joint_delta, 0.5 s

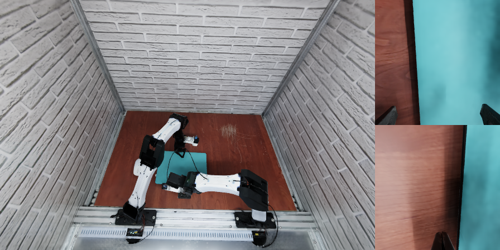R joints 74 111 76 -42 9 -17, 140 75 35, 20 16 -97, 98 -2 20, 0. L joints -24 139 124 -87 18 67, 367 81 53, -31 -20 -93, -95 2 31, 92. Camera -99 65 918, 62 -1 -79, 2 -100 3

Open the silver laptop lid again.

R500501501501501500500 L500499493499499500499
